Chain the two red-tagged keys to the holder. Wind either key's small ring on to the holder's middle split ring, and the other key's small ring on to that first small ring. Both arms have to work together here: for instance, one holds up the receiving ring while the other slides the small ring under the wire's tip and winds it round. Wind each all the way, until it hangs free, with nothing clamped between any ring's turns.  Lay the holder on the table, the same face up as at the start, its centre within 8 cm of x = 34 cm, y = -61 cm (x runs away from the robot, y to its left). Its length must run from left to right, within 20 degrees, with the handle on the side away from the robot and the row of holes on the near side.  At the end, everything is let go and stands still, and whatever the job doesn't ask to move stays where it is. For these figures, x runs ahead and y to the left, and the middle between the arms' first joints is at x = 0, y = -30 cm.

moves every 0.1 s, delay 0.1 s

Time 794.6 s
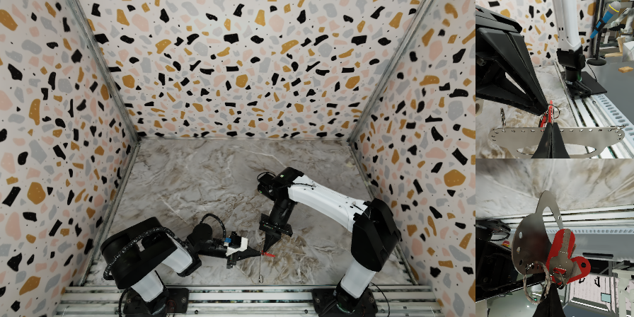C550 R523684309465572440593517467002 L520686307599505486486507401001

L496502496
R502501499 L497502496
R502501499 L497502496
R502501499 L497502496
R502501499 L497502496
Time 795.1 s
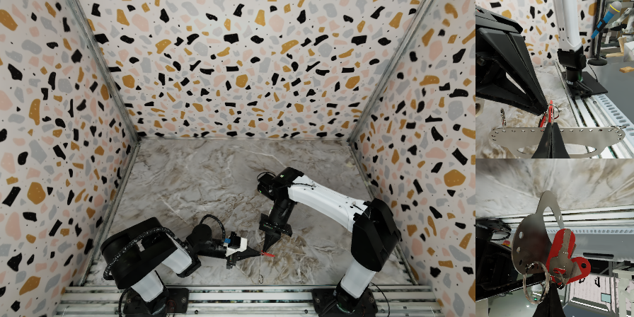C550 R523684309465571440593517467002 L520686307599504487487507401001

R502501499 L497502496
R502501500 L498502497
R503501500 L498502498
R503501500 L499503498
R503501500 L499503498
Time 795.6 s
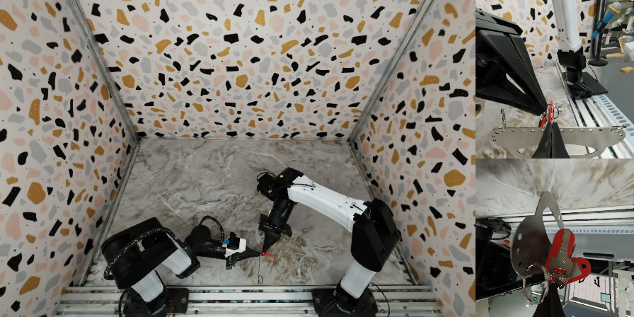C550 R522684309465571439593518467002 L519686307599504487487508401001

R503501500 L499503498
R503501500 L499503498
R503501500 L499503498
R503501500 L499503498
R503501500 L499503498
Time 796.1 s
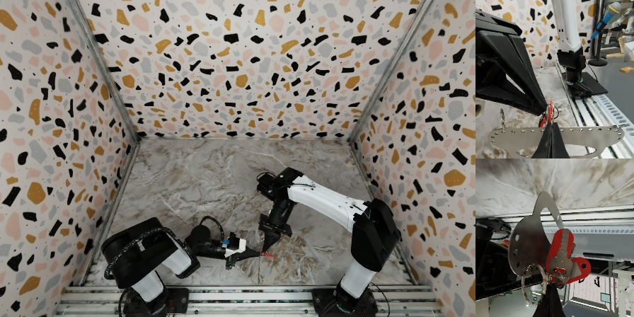C550 R522684309465571439593518467002 L519686307599504487487508401001

R502501500 L499503499
R502501500 L499502499
R502501500 L499502499
L500502499
L500502499
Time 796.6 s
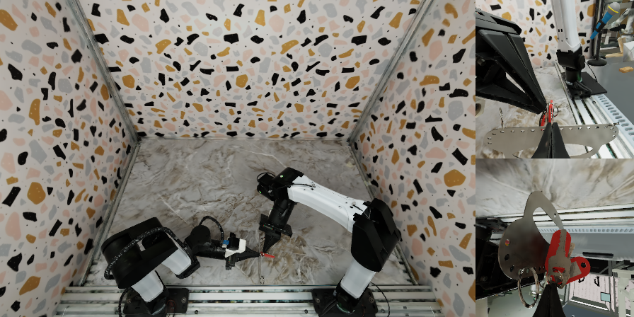C550 R523684309465571439593517467002 L519686306599504487487508401001

L500502500
hold
hold
hold
hold
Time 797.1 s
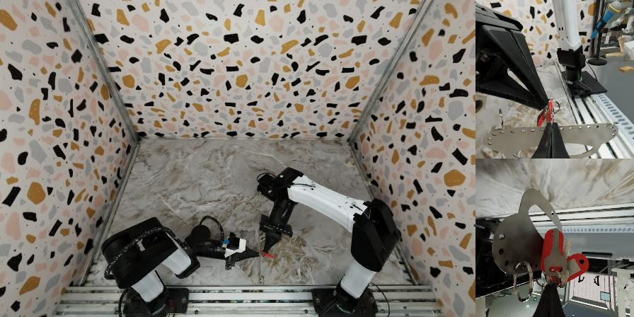C550 R523684308466572439593516467002 L519687307599504487487507401001

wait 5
L500501499
L500503499
L500505498
L500505498
L500502498501500499514
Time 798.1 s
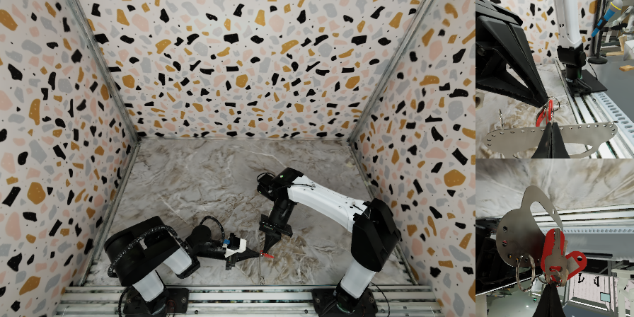C550 R523684309466572439593516467002 L519688307599505487487506401001

L499501497501500499512
L499500497501501499508
L499500497
L499501497
L500500497
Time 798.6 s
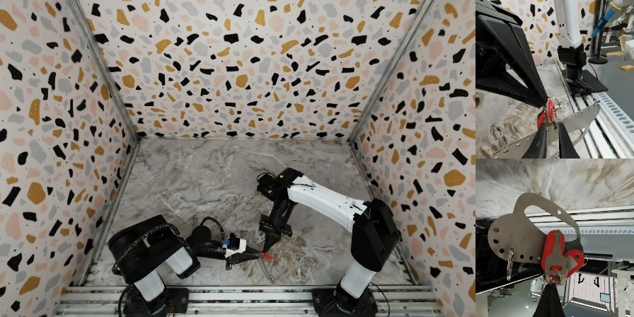C550 R523684309466572439593517467002 L519688307599505488487507401012

L493501498500500503508
L487500499501500506508
L482499503497494509505
L480502506493488513500
R501499501501497503500 L478511508488483517500
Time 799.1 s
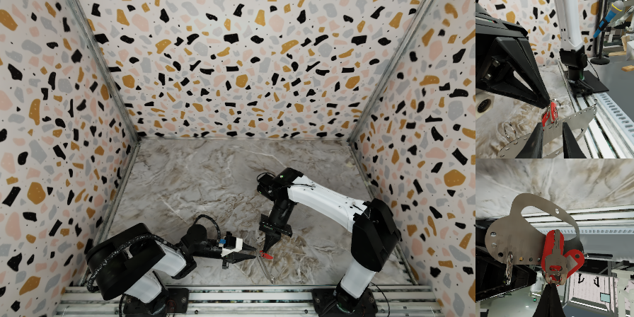C550 R523684309466572439593516467002 L516684307599505491490509401020

R502499503504493506500 L476517512484480521500
R505500506507490509500 L474522515481478523500
R507500509509488511500 L472525516479477524500
R511500514512487512500 L472520518479477524500
R515500517514486512500 L470514518481476523500
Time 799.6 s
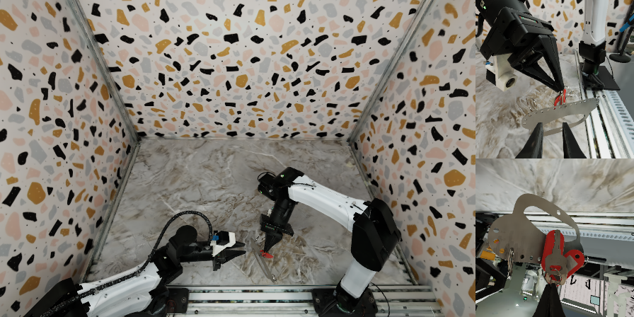C550 R524684310465572440594526477002 L506682311596522515516497401020

R518500519516484512500 L468510518482476523500
R521499521517483512500 L465508516482477523500
R523498524519482512500 L462506516483477522500
R525498526520481512500 L460502514484477521500
R527497529522480511500 L458498512485478521500
